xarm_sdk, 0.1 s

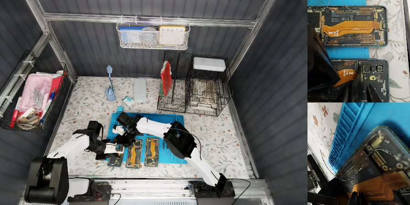R 218 185 24, -40 54 -74, 41 -62 -67, 0. L 178 206 49, -6 -50 -87, -99 10 1, 22. Camera -95 23 932, 57 -4 -82, -3 -100 3
right.set_servo_cartesian([218.3, 184.8, 23.5, -137.8, 1.4, 34.5])
right.set_gripper_position(0)
left.set_servo_cartesian([177.9, 206.0, 48.8, 179.4, -30.0, -95.5])
left.set_gripper_position(217)

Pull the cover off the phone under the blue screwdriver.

right.set_servo_cartesian([213.0, 172.6, -3.3, -141.8, 4.5, 34.0])
left.set_servo_cartesian([176.3, 206.3, 49.6, 179.3, -30.0, -95.5])
left.set_gripper_position(37)
